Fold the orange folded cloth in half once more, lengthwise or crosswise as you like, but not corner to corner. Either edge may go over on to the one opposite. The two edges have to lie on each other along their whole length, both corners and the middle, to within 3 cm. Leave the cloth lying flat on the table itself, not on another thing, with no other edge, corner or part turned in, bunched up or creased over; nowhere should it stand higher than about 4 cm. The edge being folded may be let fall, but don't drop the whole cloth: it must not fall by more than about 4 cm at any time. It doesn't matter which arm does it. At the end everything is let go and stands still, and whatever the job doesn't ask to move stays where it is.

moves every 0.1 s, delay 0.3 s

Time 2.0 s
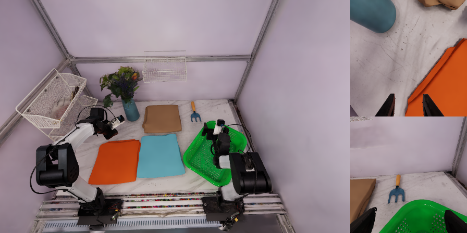C550 R555677384500509600600509499093 L406690380511588546562530428037

L509504481478522511500
L508504481478522512500
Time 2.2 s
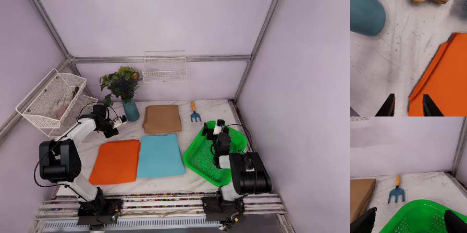C550 R555677384500509600600509499093 L408689380511592538553527419037

L507503479478522512500
L506502478477522512500
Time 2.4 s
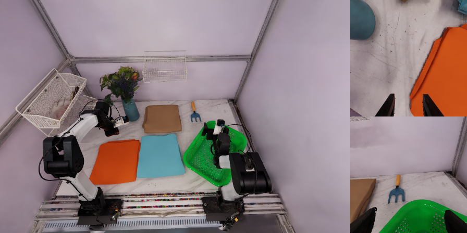C550 R555677384500509600600509499093 L409689380510595530543523413037

L505502478477522512500
L502503478481516509500
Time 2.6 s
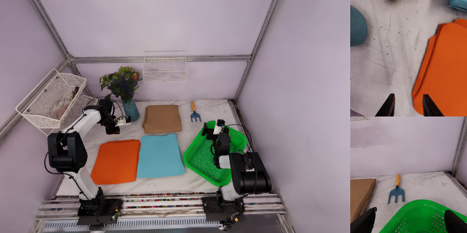C550 R555677384500509600600509499093 L411689380507597523532519407037

L500503478485510506500
L498503478489505503500
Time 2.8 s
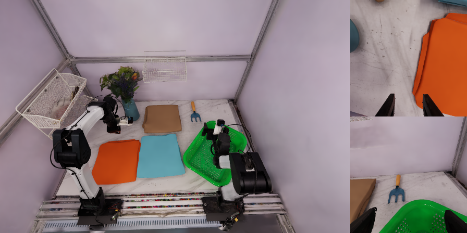C550 R555677384500509600600509499093 L412688380503599515522514403037

L499501484492503502500
L500502487493503501500
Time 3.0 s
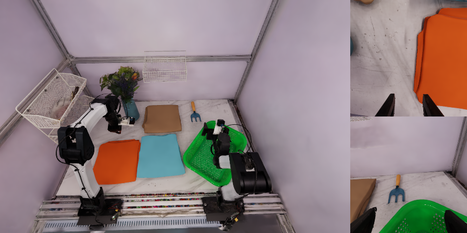C550 R555677384500509600600509499093 L413689379500600509514509401037

L500501488493502501500
L501501490494502500500
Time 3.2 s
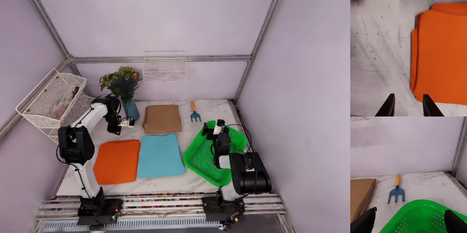C550 R555677384500509600600509499093 L412689378499600506512506401037

L501501493496501500500
L501502496
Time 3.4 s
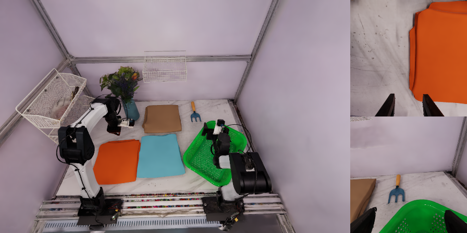C550 R555677384500509600600509499093 L412689377498600504511504401037

L501501498
hold
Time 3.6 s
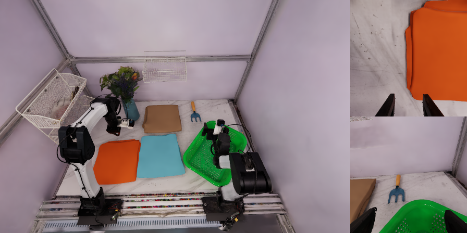C550 R555677384500509600600509499093 L412689376498600502511502401037

hold
hold
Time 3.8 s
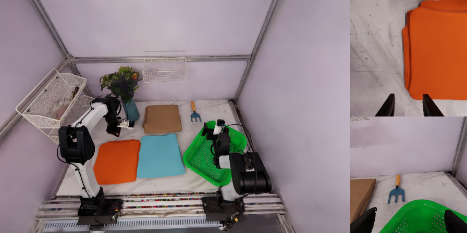C550 R555677384500509600600509499093 L412689375498600500510500401037

hold
L502515500
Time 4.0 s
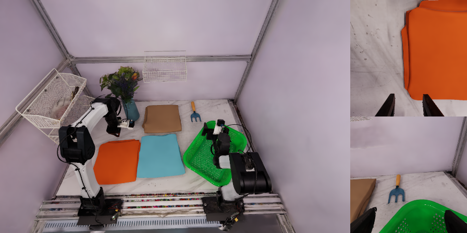C550 R555677384500509600600509499093 L412689375498600500510500401037

L504530498
L505541497
L506543500
L505537506504499500500
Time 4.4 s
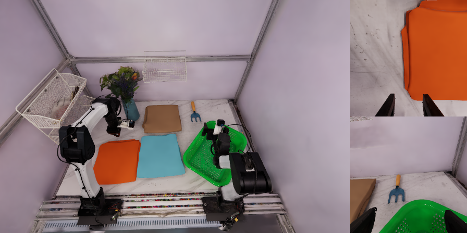C550 R555677384500509600600509499093 L412691374498600499510499401037

L504533508505499499500
L503528507505499500500
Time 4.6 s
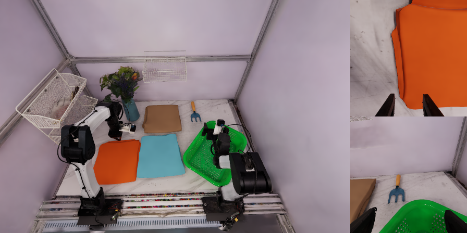C550 R555677384500509600600509499093 L413697372498600496509496400037

L503522506504498500500
L502518506504498500500
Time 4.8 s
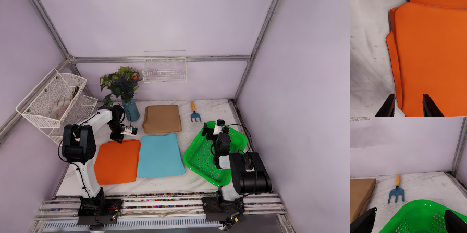C550 R555677384500509600600509499093 L414703371498600496508496400037

L501516505503498500500
L500515503502498500500
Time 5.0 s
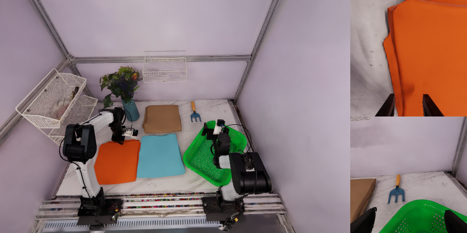C550 R555677384500509600600509499093 L414707371498600497508497400037

L500514503
L500513502
